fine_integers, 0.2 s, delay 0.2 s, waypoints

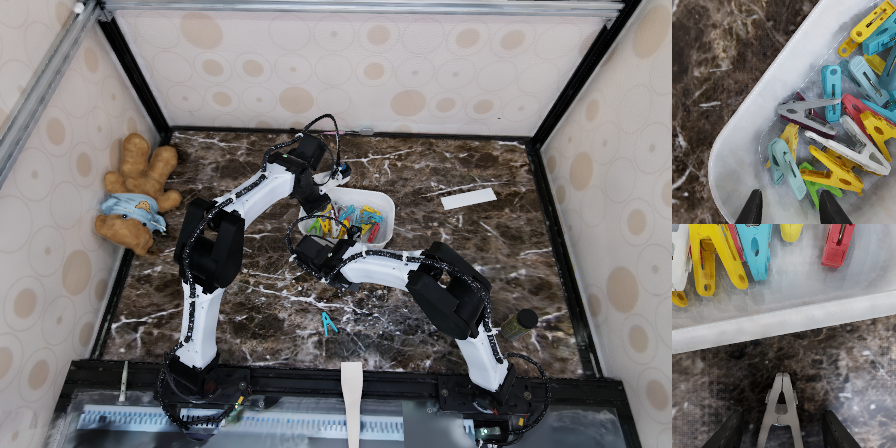R 280 0 14, 41 -13 -90, -30 -95 0, 54. L 445 76 81, 28 -23 -93, -83 -54 -12, 35. Camera -126 17 961, 50 1 -87, 3 -100 0
28005,-5,1439,29615,-4581,6664,5427,44453,7607,8115,26421,-14691,5581,3494

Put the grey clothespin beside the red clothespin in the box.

27827,-115,2145,29551,-4467,6298,0,37642,14888,11768,28999,-7973,4272,3578
